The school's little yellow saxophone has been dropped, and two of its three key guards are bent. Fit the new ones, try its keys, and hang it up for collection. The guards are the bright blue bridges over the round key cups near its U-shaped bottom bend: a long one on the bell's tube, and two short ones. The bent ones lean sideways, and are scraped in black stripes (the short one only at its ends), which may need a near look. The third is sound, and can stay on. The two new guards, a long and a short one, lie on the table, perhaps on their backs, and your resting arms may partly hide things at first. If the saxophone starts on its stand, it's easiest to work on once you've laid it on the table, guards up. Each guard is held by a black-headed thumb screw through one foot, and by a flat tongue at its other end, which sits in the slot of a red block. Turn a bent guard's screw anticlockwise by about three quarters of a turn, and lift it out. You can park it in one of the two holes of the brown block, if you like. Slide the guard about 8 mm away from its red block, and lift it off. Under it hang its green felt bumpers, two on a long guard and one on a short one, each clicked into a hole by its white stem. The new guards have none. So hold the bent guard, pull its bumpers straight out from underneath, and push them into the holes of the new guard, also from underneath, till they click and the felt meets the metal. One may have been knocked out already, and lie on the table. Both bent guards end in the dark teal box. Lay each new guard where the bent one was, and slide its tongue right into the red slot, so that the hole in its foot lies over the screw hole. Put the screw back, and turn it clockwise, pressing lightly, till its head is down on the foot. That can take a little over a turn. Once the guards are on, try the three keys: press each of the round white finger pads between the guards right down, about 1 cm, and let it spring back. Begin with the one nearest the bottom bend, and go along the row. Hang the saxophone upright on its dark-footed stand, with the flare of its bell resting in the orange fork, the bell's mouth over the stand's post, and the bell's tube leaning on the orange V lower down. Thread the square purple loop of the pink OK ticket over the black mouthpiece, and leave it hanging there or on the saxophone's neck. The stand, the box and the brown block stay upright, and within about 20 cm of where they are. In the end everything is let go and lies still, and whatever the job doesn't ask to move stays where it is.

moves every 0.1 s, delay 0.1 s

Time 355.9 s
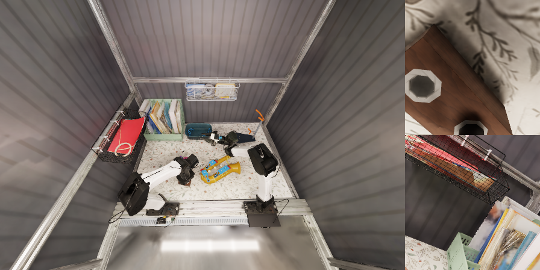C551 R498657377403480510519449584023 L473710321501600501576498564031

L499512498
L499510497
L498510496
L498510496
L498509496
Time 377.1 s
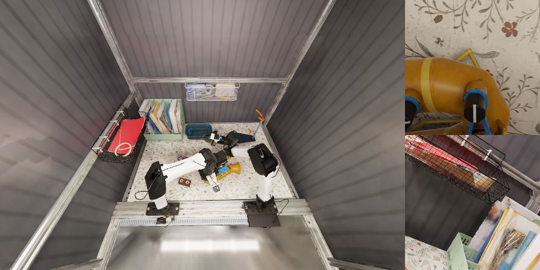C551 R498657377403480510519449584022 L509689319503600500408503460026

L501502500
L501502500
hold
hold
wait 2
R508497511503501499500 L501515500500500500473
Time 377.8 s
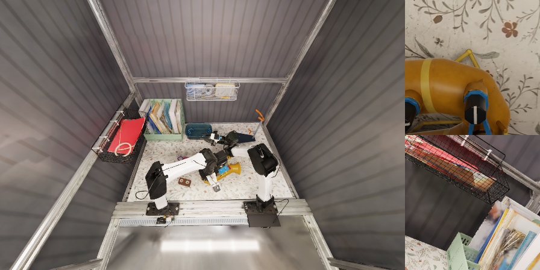C551 R498657377403480510519449584022 L509690319503600500408502460026

R515494522506501500500 L501530500500500500473
R521491531509501500500 L501544500500500500490
R516495525507501500500 L501537500
R518499522507500499500 L505521502
R520498522508499499500 L506509503502501497500
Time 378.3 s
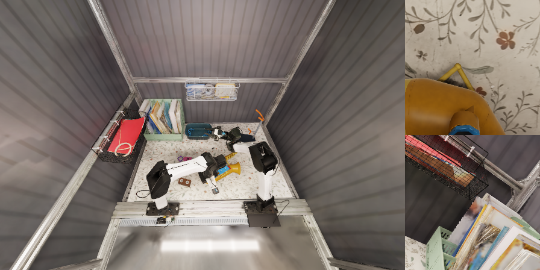C551 R504654386403479512522444579022 L508699318500600498408499460000

R521496524510499499500 L505509503502501497500
R528497527511500499500 L506494506502500497500
R531498527511501498500 L507479509502499498500
R528499524510500498500 L508470511502499497500
R528501522509500497500 L505468516501497499500
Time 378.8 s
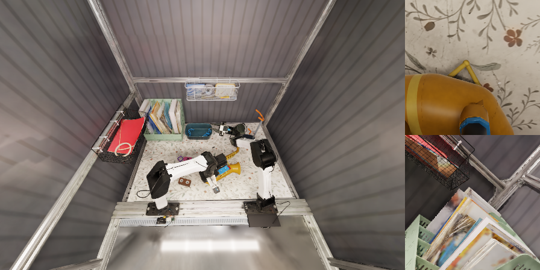C551 R515653397403478511523433571022 L510696320503600500408503460000

R526503518508499496500 L496477518499495503500
R524504516507499496500 L493485517498495505500
R521504514506499497500 L492490514498496505500
R512504508503499498500 L492494507499498504500
R505505503 L493501507499498504500
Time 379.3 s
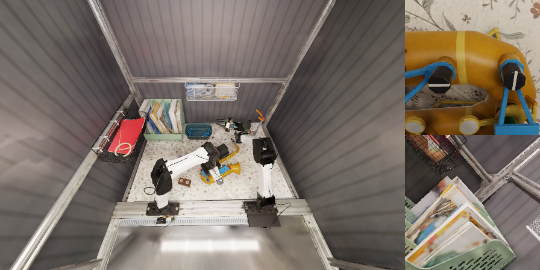C551 R525652405403480511522425562022 L513686328504600501411504455000

R500505501 L495506508499498503500
R500504501 L496509510500498503500
R499504502 L497508510
R499504502 L499506510501499501500
R499504502 L500506510
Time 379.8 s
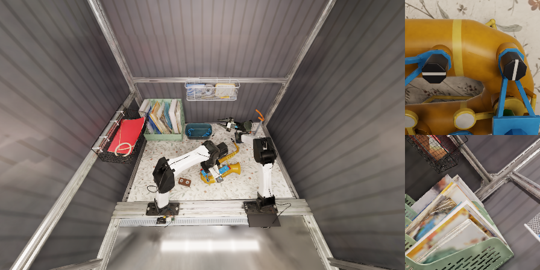C551 R527652405402480510522424561022 L511688330501600499412500452000

R500503502 L501507511501499500500
L502506511
L502504509
L502502507
L502500505
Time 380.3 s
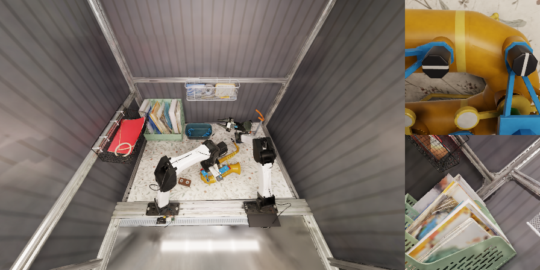C551 R527653405402481510521425562022 L511690332500600499413499450000

L502500505
L502500505
L501501504
L501501503
L500501502
hold
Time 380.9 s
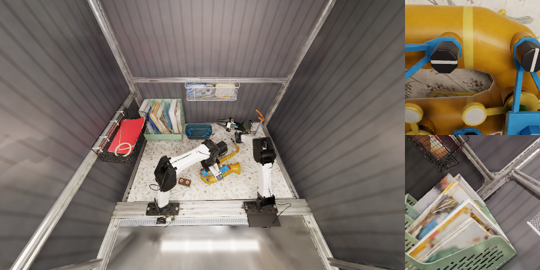C551 R527653406402481510521425562022 L512690333501600500413501451000

hold
hold
hold
L499507500
L499514500500499501500
L498520500
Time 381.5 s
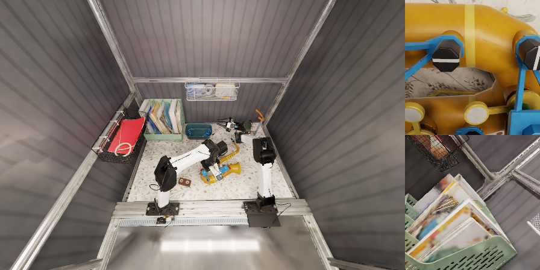C551 R526653406402481510521425563022 L512690334501600501413501451000

L497524500498499502500
L498524500
L499525500
L499527499
L500529498
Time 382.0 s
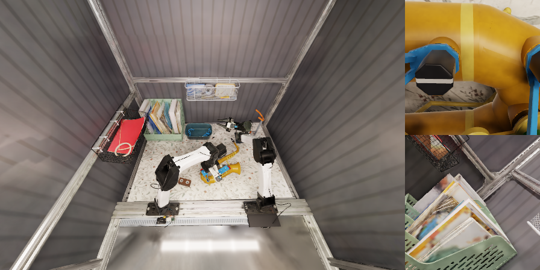C551 R526653406402481510521425563022 L511698334499600500413499450000

L501521499
L501513499
L500507498
L500507498
L500492498
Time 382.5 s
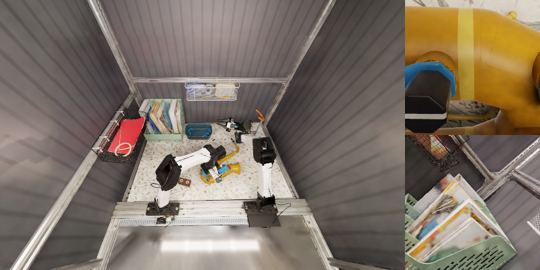C551 R526653406402481510521425563022 L511703334500600500413500450000

L500477498
L512476504
L524479510
L527492510
L523502508497500503500
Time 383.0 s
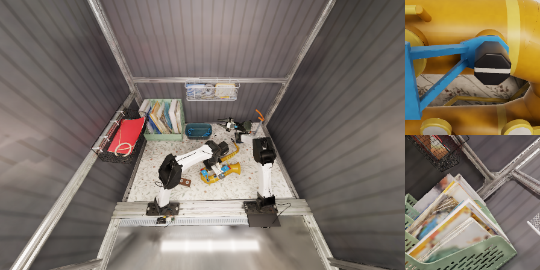C551 R526653406402481510521425563022 L518697339503600502413504450000

L511509499496500503500
L504513494497500502500
L499517491498500502500
L500523491
L501517492
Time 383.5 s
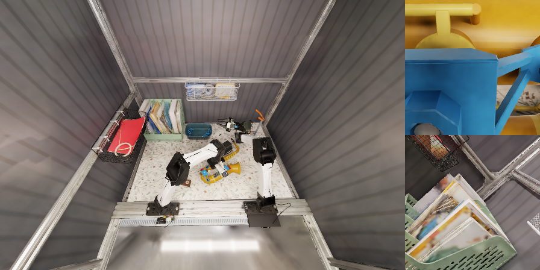C551 R526653406402481510521425563022 L521702342500600501413501450000

L502510494
L501507495
L501507495
L501492495
L501477495
L512473499
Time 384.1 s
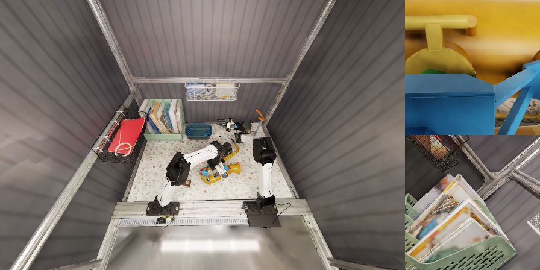C551 R526653406402481510521425563022 L522703341501600501413501450000

L522474502
L525486501497499502500
L521496497496499505500
L509507491495499506500
L500513488495499505500
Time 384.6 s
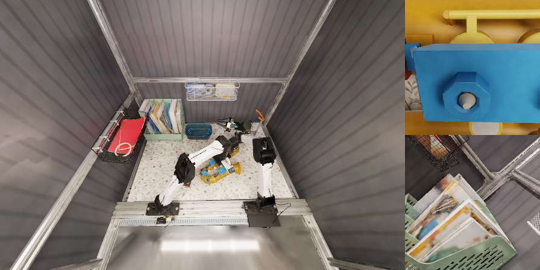C551 R526653406402481510521425563022 L533696347504600503413505451000

L493519486496499504500
L495524488497499503500
L500513492
L501507493
L501507493
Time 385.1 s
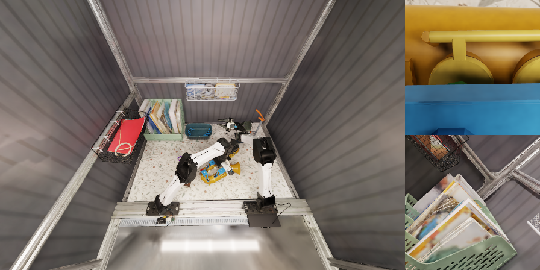C551 R526653406402481510521425563022 L532702345501600501413501451000

L501508493
L501492493
L501478493
L501465493
L498458492
L493472488496499504500
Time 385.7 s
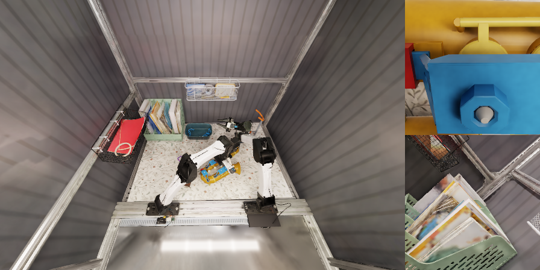C551 R526653406402481510521425563022 L534695347504600503413505451000

L489488484495500506500
L486501482493500508500
L488503483494500508500
L490501485495500506500
L491500486495500505500
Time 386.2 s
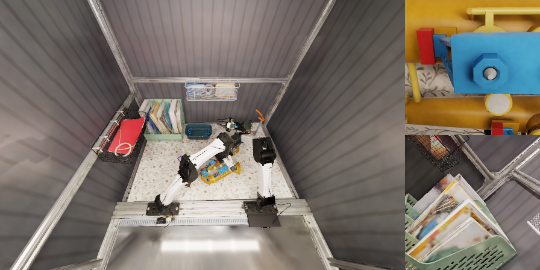C551 R526653406402481510521425563022 L534690347505600504413506451000

L491499486495499505500
L490499488495499505500
L490499489495499505500
L489499490496500505500
L488499491496500505500
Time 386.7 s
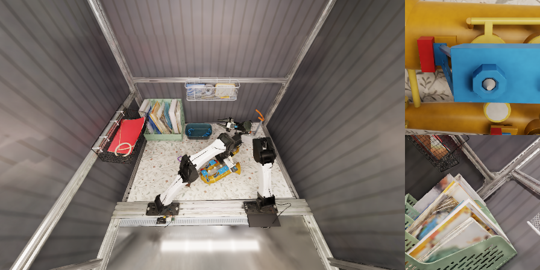C551 R526653406402481510521425563022 L535690346505600503414506450000

L488500491496500506500
L488500491496500506500
L488500491496501506500
L488500491496501506500
L487500492496501506500
L487500492496501506500
L487500492496501506500
L487501492496501506500
L487500492496500506500
L487500492496500506500
L487501492496500506500
L487501491496500506500
L487501491496500506500
L487501492496500506500
R496500502495500500528 L484488485498501503500
R493499504489500501528 L482474479500502500500
R491498505485500502515 L481463474502503497500
R490496506482501503500 L484448474506504490500
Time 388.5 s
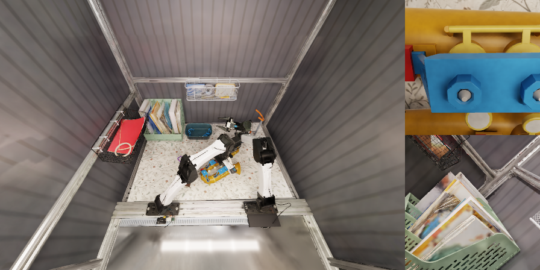C551 R526654406402482511521428566050 L532690342502600501413502451000

R489495507481501503500 L486444475509504486500
R490493508481501503500 L489450480510503485500
R491492508480502503500 L494457484511503482500
R491490507480502503500 L498462486513503480500
R491490506481502503500 L502465489514503478500
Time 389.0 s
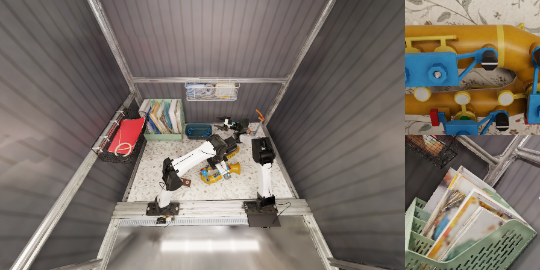C551 R523656409403483516523444580050 L520674329506600502411506455000

R490489505479502504500 L515470501514502477500
R490487506477503504500 L525477512513500479500
R489486506476503504500 L530486518511499482500
R489485505475503504500 L530491518510499484500
R490484505475504504500 L529491518509499485500
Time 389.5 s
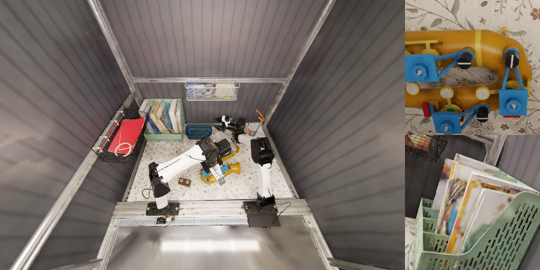C551 R519660413404486523526471592050 L515667323513599506410514458000

R490486504475504504500 L528491517509499485500
R490487504475504503500 L527490517509499486500
R490488503475504503500 L525490516508500487500
R490490502475505503500 L522489514508500488500
R491490500475505503500 L519490512507500489500
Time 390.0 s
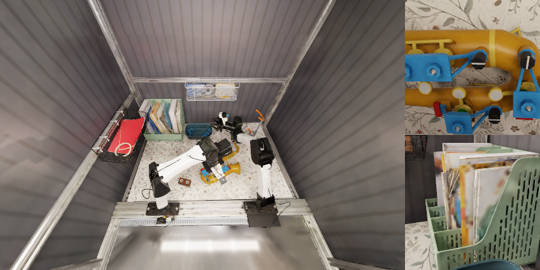C551 R516663416405493532531503595050 L518668325517598508411519458000

R491491499475505503500 L515491510506500491500
R491491499476505503500 L512494508504500494500
R491492498476506502500 L509498505502500496500
R491492497476506502500 L506500503
R492492495477506502500 L503501502
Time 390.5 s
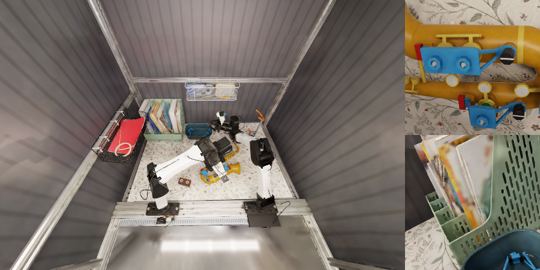C551 R512668417408505539538535585050 L521665327525596514413528459000

R493491494477507502500
R494493493477507502500
R494493492478507501500
R494493491478508501500
R495493490478508501500
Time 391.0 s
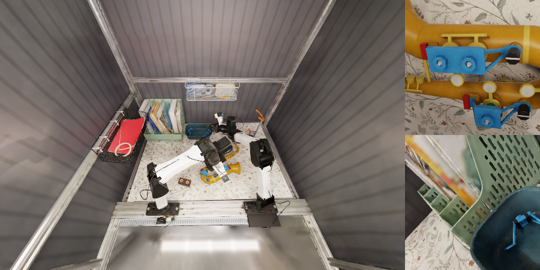C551 R510675416412520544546561565050 L522665327526596514413529459000

R495494488478508501500
R496494488479509500500
R497495486479509500500
R498494485479510499500
R499494484479510499500
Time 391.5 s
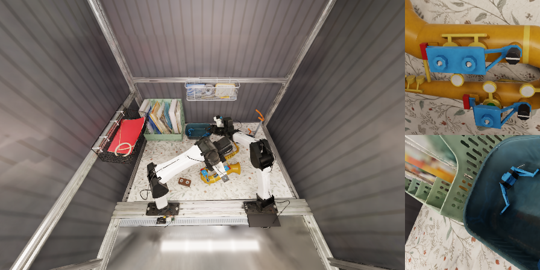C551 R509683413418538544555575537050 L522665327526596514413529459000

R500494483480511499500
R501495481480511498500
R502496480480512498500
R503497478480512497500
R504497477481512496500
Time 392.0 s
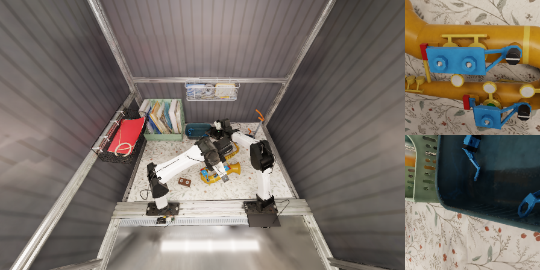C551 R510689407427555541562578505050 L522665327526596514413529459000

R505496476481513496500
R506495475481513495500
R508494474482514494500
R510494473482514494500
R512495470483515493500
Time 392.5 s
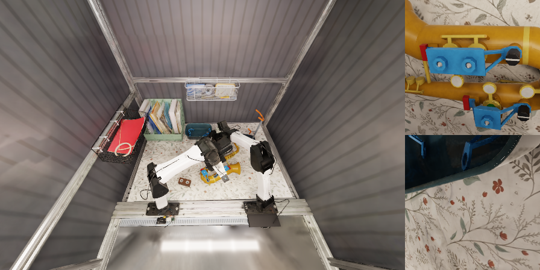C551 R512696398440572534568569474050 L522665327526596514413529459000

R513495469483515492500
R515495468483515491500
R517495466483515490500
R519494465484516489500
R521493463484516488500
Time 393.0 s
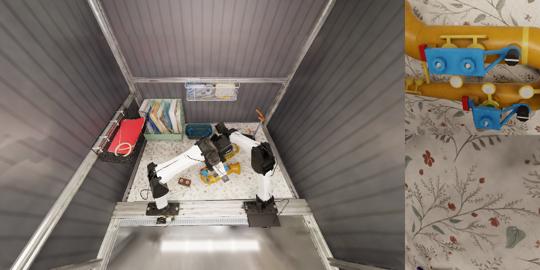C551 R517700387455586523568550447050 L522665327526596513413529459000

R522490462485516487500
R524490462486517486500
R527489461486517484500
R528488460487516483500
R522487470491512488500
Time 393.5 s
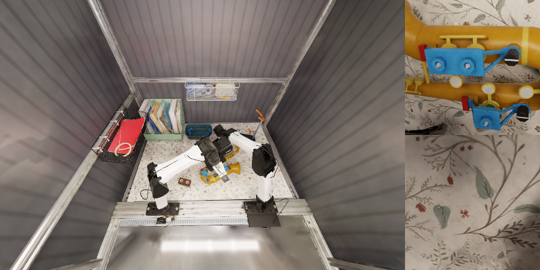C551 R525701374475596511564525427050 L522665327526596513413529459000

R522486472493511489500
R521486474494510489500
R520486474495509489500
R517487476495508491500
R514491481497506493500
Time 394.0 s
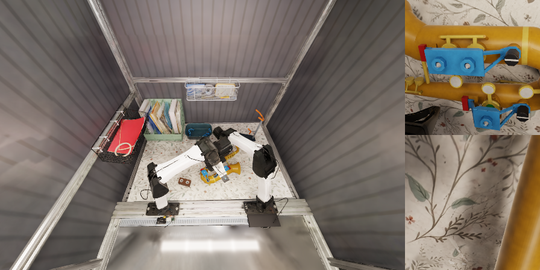C551 R531701365490599503557508418050 L522665327526596513413529459000

R512494485498505494500
R511497487499504495500
R510500486498503495500
R510502485498502496500
R509502486498502496500
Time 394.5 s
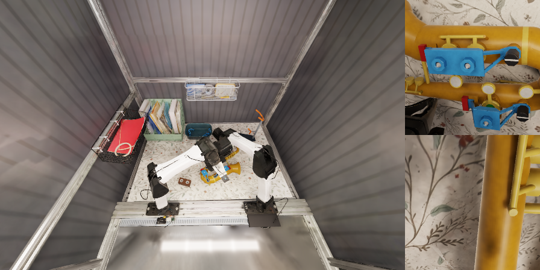C551 R534701363496600501552503415050 L522665327526596513413529459000

R509501486498502496500
R506498489500501497500
R505497491
R505495492
R504494493
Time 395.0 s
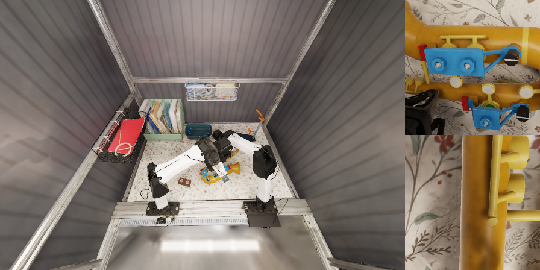C551 R535703361499600500551500414050 L522665327526596513413529459000

R504494493
R504494493
R503494494
R503497495
R503500496
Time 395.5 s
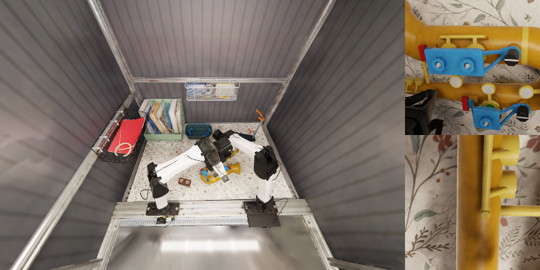C551 R535702360499600501551502414050 L522665327526596513413529459000

R503502497
R501501498
hold
hold
hold
